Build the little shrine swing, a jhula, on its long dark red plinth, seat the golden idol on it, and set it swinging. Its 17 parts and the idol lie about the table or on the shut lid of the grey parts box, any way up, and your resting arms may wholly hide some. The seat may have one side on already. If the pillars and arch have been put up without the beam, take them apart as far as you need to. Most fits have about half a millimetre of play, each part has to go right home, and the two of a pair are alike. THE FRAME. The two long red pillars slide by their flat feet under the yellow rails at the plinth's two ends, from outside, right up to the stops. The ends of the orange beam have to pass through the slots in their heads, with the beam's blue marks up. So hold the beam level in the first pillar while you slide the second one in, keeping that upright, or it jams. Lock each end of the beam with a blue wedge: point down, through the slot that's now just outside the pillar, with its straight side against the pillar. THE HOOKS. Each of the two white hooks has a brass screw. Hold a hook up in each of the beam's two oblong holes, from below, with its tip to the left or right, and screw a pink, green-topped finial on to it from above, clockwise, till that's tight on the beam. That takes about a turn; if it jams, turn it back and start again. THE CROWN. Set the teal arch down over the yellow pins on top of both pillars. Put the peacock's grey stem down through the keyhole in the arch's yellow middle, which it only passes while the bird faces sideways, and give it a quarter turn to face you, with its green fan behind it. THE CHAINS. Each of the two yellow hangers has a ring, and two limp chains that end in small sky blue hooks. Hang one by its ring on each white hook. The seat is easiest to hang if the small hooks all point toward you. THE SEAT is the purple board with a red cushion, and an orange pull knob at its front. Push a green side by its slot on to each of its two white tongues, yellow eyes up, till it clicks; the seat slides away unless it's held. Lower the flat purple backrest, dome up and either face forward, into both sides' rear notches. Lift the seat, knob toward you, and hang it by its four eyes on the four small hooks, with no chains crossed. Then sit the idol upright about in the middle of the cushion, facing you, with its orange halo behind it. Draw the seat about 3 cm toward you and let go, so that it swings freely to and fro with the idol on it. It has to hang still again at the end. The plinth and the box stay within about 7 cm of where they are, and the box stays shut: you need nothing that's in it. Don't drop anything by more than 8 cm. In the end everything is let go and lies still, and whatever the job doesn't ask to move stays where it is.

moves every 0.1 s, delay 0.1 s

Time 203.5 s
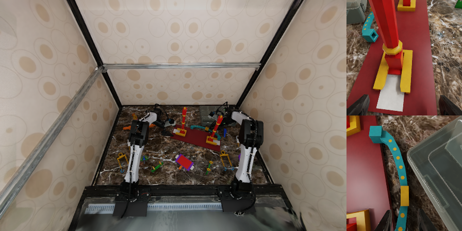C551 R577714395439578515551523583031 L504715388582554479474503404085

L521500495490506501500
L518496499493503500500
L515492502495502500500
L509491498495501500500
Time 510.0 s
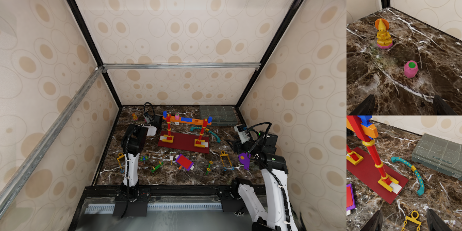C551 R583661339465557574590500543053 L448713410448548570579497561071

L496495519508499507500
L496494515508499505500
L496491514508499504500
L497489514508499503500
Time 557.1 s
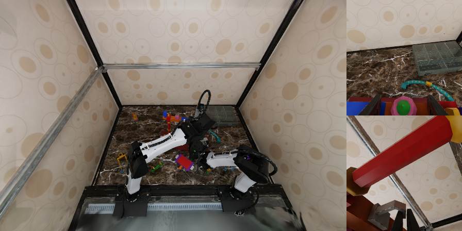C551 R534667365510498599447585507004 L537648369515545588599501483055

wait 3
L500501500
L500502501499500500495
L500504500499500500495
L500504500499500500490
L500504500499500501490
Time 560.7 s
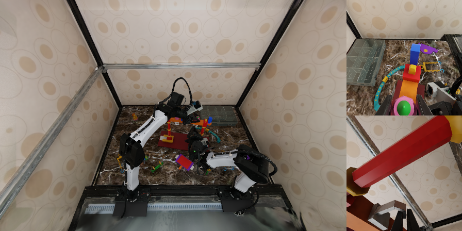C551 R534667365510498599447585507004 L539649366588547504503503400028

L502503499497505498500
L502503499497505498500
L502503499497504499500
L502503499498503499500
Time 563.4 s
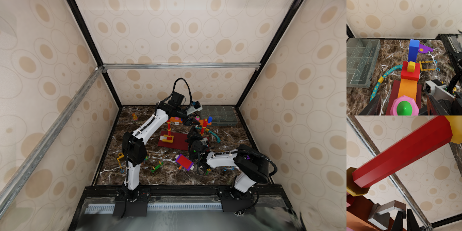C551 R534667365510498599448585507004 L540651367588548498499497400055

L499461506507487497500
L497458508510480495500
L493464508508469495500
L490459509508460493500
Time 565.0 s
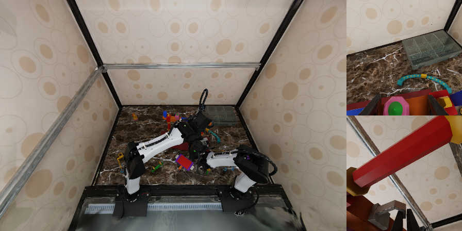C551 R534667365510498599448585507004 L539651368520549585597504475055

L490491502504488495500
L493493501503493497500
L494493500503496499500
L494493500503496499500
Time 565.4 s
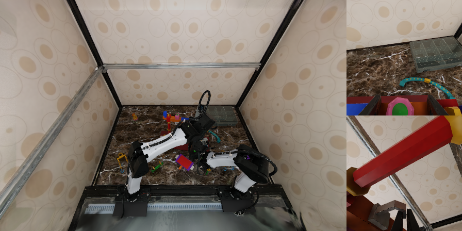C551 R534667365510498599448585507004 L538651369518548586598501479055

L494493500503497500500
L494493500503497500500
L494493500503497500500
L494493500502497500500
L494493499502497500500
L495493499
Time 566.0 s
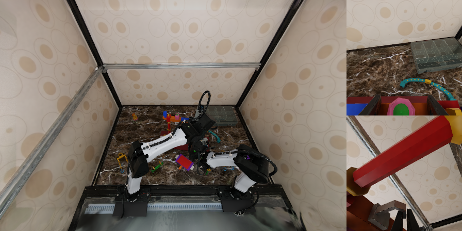C551 R534667365510498599448585507004 L538651369516547587598501481055

L496494499
L497495499
L498496499
L498496499
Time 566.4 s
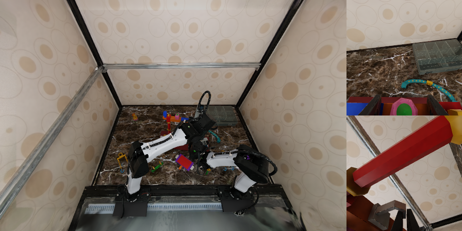C551 R534667365510498599448585507004 L537650369515546588598502483055

L499496499
L499495499
L499495499
L499495499
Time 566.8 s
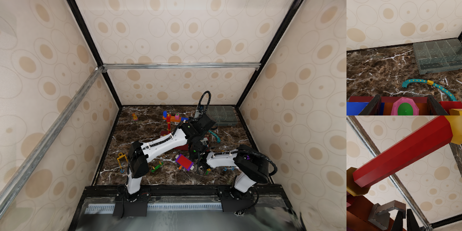C551 R534667365510498599448585507004 L537651369514546587598502483055

L500495499
L500495499
L500495499
L499495500
L500496500
L500498500
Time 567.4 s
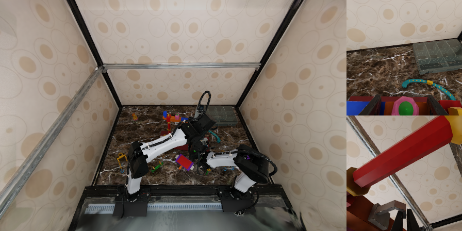C551 R534667365510498599448585507004 L536650369515546588598502483055

hold
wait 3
L501501500500500499495
L501501500500500499495
L501501500500500499490
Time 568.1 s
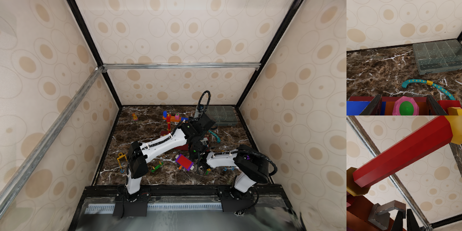C551 R534667365510498599448585507004 L536650369515546588598501483051

L501501500500500499490
L501501500500500499490
L501501500500500500490
L502501500500501499490
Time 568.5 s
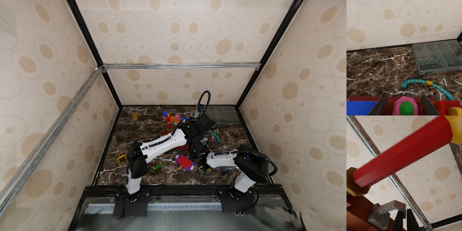C551 R534667365510498599448585507004 L536650369515546588599501483033

L504500500500502499490
L508500500501507498490
L510500499501512498490
L513500498501521498490
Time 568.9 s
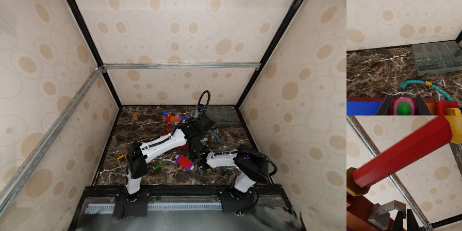C551 R534667365510498599448585507004 L537649369519544588598499479027

L515500496500528499495
L517501494500534500495
L518502491501539501495
L517504489501541502505
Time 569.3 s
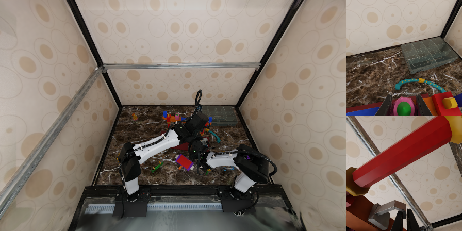C551 R534667365510498599448585507004 L538649369538544581591498458027

L516505487501542502500
L514507486501542502500
L513509484500542502500
L511510483500543502500
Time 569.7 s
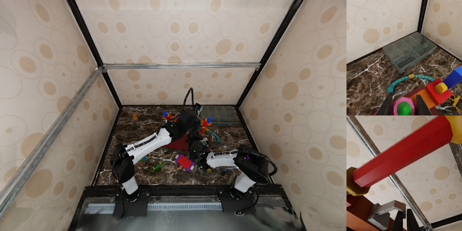C551 R534667365510498599448585507004 L538649368563544564572499431027

L510511482499543503500
L508513481499543503500
L507514480498543503500
L500500500500500500500
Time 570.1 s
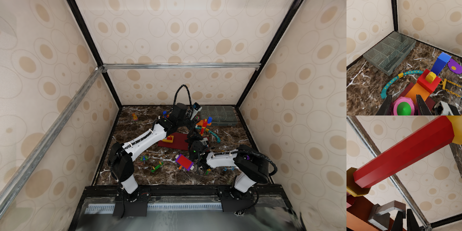C551 R534667365510498599449585507004 L538649367580544541546500411027

L500500500500500500500
L498500502500496500500
L498501502
hold
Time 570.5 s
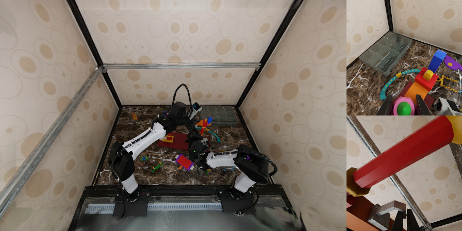C551 R534667365510498599448585507004 L538649367579544542547501411026

L501502498500506499500
L503503495499510499500
L503505492499516499500
L503507491499522500500
L500500500500500500500
L500500500500500500500
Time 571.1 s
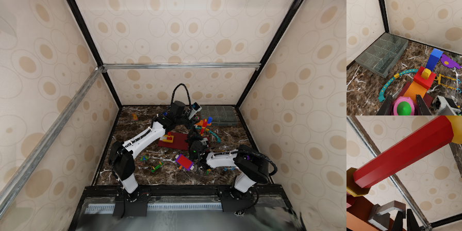C551 R534667365510498599448585507004 L538649366583543536540500408026

hold
L498500502
L498500502
L498502501499500500490
L497503501
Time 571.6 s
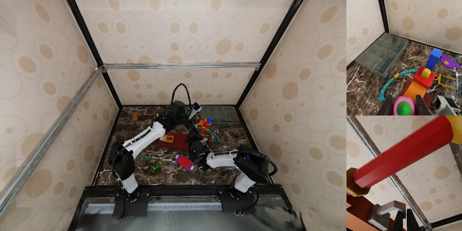C551 R534667365510498599448585507004 L538649367582544537541501409026

L497496501499500501530
L497489501498499502531
L497482503499497503519
L498475508500496502500
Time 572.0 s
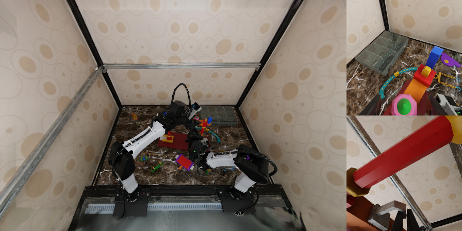C551 R534667365510498599448585507004 L537645367581544539543501410055

L494477510501487500500
L491483510501480498500
L489495509499470499500
L487495508499464498500
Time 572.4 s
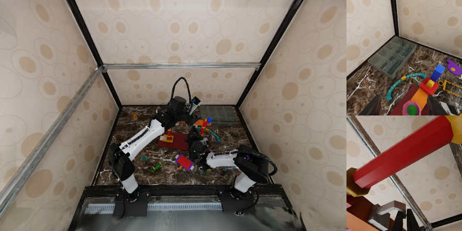C551 R534667365510498599448585507004 L536640368574543551556503417055

L489502510498460499500
L490510514497458501500
L488514515497457501500
L487515515497457502500
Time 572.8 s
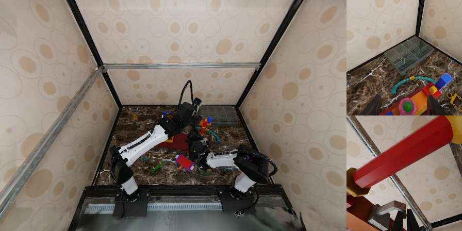C551 R534667365510498599448585507004 L535638367549544576584501445055

L490519512498458501500
L492521510498460500500
L496524508498469500500
L499525507498478500500
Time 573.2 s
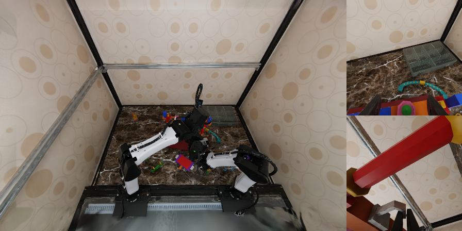C551 R534667365510498599448585507004 L536642368523544587597499475055

L498528506498487501500
L500530505498493502500
L501526504499496503500
L502525504498498505500
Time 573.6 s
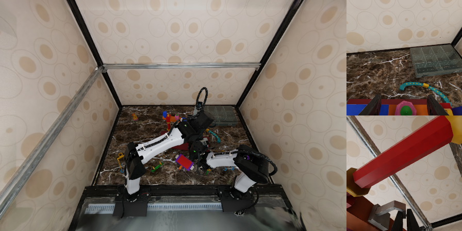C551 R534667365510498599448585507004 L535646368518545588598498481055

L502517504499498504500
L503514504499499503500
L503514504499499503500
L503514504499499503500
L503514503499499503500
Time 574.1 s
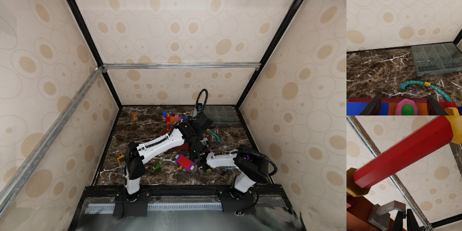C551 R534667365510498599448585507004 L535647368517545588598498482055

L502513503499499503500
L501508502
L499503501
hold
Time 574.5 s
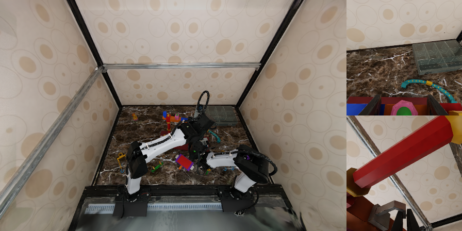C551 R534667365510498599448585507004 L536650369515546588598500482055

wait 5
R500500500499501500514
R500500500499501500511
R501499500500501499507
R502496501
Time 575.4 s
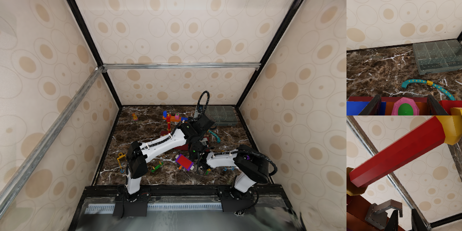C551 R534668365509500600448585505015 L536650369515546588598501483055

R504492499502502502500
R507487496503503503500
R507488491502504502500
R509488487502505501500
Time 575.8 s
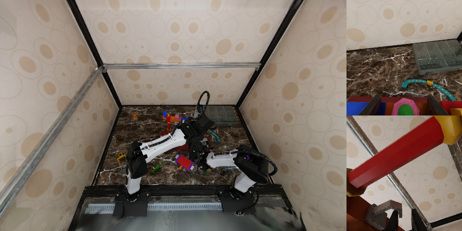C551 R534668365510499600447584506015 L536650369515546588598501483055

R507492480501505500500
R507498478501504499500
R508502478500504498500
R509502481500505497500
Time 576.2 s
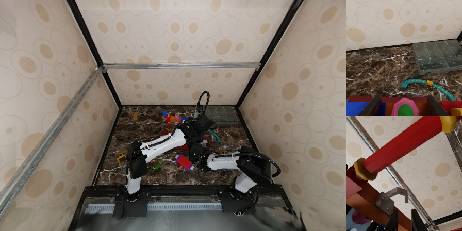C551 R533667360510498599445583507015 L536650369515546588598501483055

R509499486500505497500
R507499489500504497500
R506500490499502495500
R504502489499501495500
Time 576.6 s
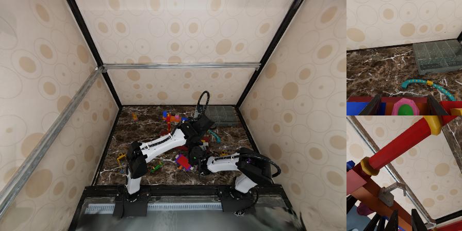C551 R532667356511498599444582507015 L536650369515546588598501483055

R503502489499500495500
R502504490499500494500
R504503492499501494500
R505502494499502495500
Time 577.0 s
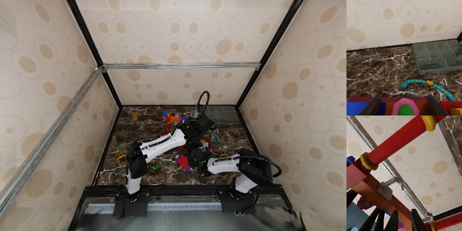C551 R531667354508498600444583506015 L536650369515546588598501483055

R507502496499502495500
R507502496499502495500
R507502496499502495500
R507502496499502495500
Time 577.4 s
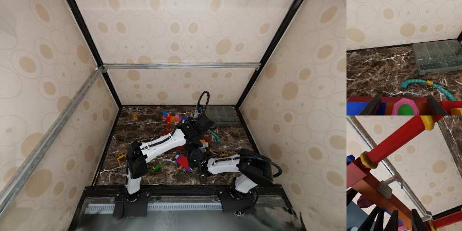C551 R531667354509499600444583506015 L536650369515546588598501483055

R505502497500502495500
R503501498500502495500
R502500499500501496500
hold
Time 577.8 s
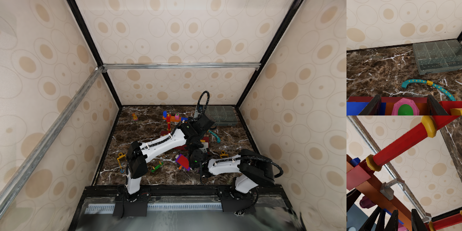C551 R533667353510499599447584507015 L536650369515546588598501483055

hold
hold
hold
L500499499
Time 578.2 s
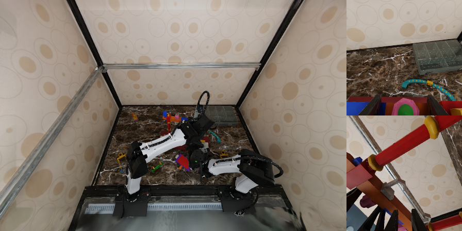C551 R533667353510498599448585507015 L536650369515546588598501483055

hold
L500500498500500500495
L500500497501500500495
L500500497501500500490
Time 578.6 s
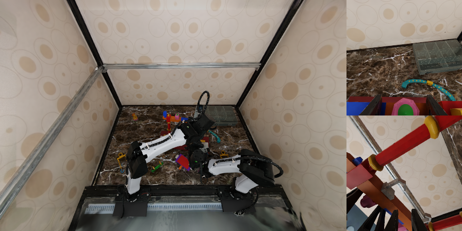C551 R533667353510498599448585507015 L536651369515546588599501483049

L500498497501500500490
L501498497500500500490
L502498497500500500490
L504497497500502500490
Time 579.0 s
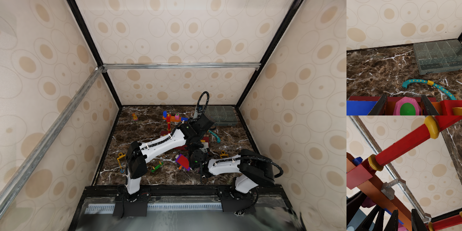C551 R533667353510498599448585507015 L536651369515546588599501483033

L505497498500503499490
L508496498501507499490
L510495498501512498490
L512495497501521498495
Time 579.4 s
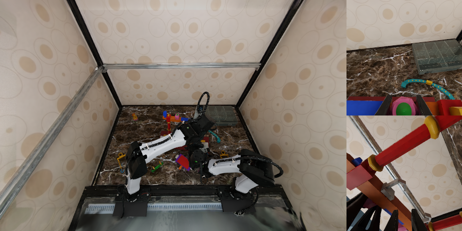C551 R533667353510498599448585507015 L536651368517545588598501481027

L516495495501528498495
L500500500500500500495
L500500500500500500505
L498500502500497500500
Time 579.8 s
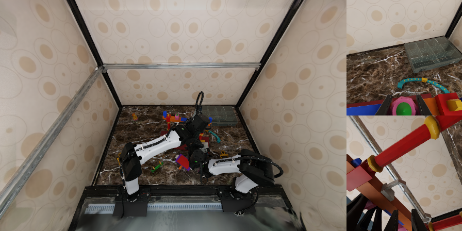C551 R533667353510498599448585507015 L537651368526545586596500471027

L498500503
L499500502
L503499501500503499500
L506498500501508499500
L508499499501514499500
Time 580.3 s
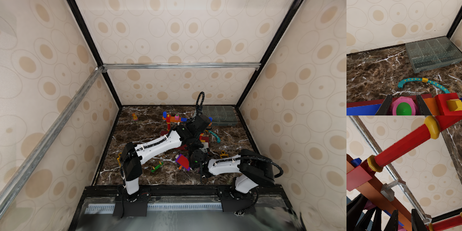C551 R533667353510498599448585507015 L537651368527544586595500470027

L510499498501520499500
L500500500500500500500
L500500500500500500500
hold
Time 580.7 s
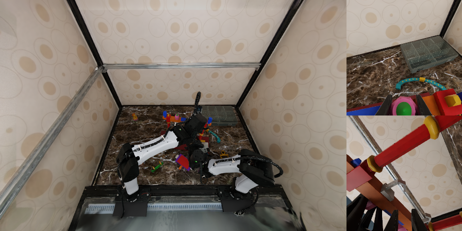C551 R533667353510498599448585507015 L537651368533543584593500464027

L498500503
L498500503
L498501502500498500490
L499501502
L498495501499498501528
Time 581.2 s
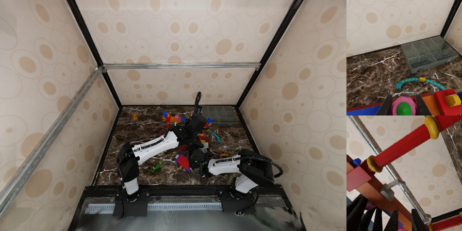C551 R533667353510498599448585507015 L537651368533543584593500464026

L496488501499498501528
L496480498499499502517
L498476495
L499479491
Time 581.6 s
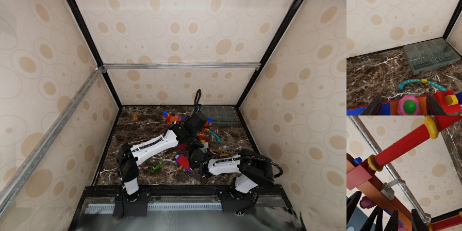C551 R533667353510498599448585507015 L534643368529543585595500467053

L499482489499502502500
L503489490499503501500
L505492493500503500500
L505493496
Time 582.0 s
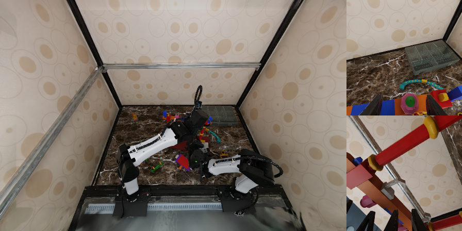C551 R533667353510498599448585507015 L534641366529544585595501467053

L505493497
L505493496
L505493497500503499500
L506493496500503499500
L505495497
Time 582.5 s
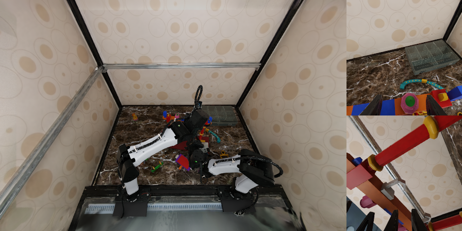C551 R533667353510498599448585507015 L534639366529543585595501468053

L505499497
L504503498
L503503499
L502503499
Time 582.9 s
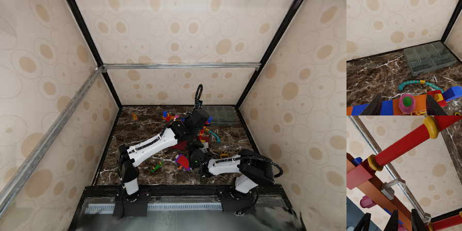C551 R533667353510498599448585507015 L535639365531543585594500466053

L502502500
L501502500
hold
hold
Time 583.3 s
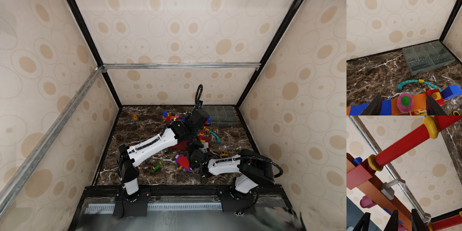C551 R533667353510498599448585507015 L535639365531543584594499465053

hold
R480494499501491495500
R461488497501481490500
R437482488504469483506
R421476479506461478506
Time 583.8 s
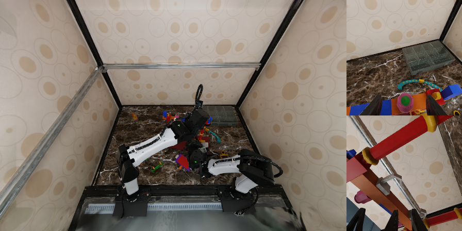C551 R523666351494498600456590499019 L535639365531543584594500465053

R416472468510457476510
R417470461512456476507
R422468453516456477509
R426464446518456479506
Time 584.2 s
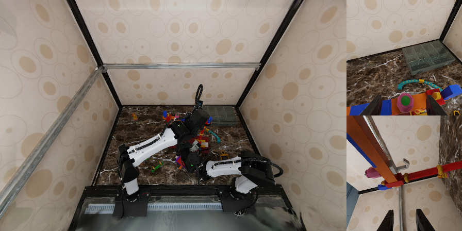C551 R502664343458499591479598492029 L535639365531543584594500465053

R433461438521457482509
R439456433523457486506
R447454427525457489509
R453452424526457492506
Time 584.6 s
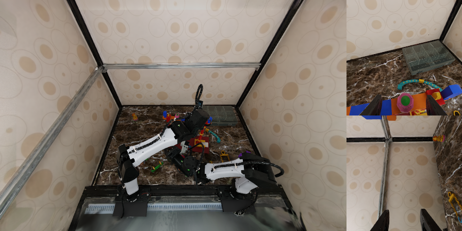C551 R483661325424500565503600503040 L535639365531543584594500465053

R462451419528458495509
R468449416529458498506
R478449412530458501509
R484447411530458504506
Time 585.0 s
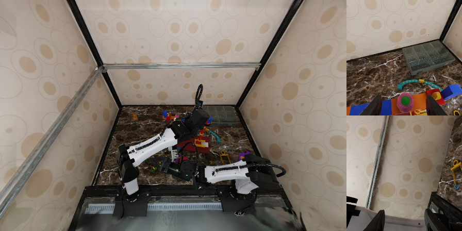C551 R470656302404501529509596527051 L535639365531543584594500465053

R494446410530458508507
R501445410530457511500
R512445410529457514500
R519445411529457516500
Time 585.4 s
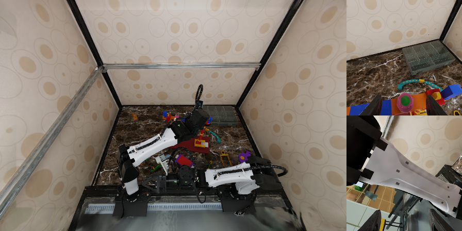C551 R467651272402501482491585553057 L535639365531544584594500465053

R528444412527457520500
R535445414526457522500
R542445421524459525500
R546444427521461527500
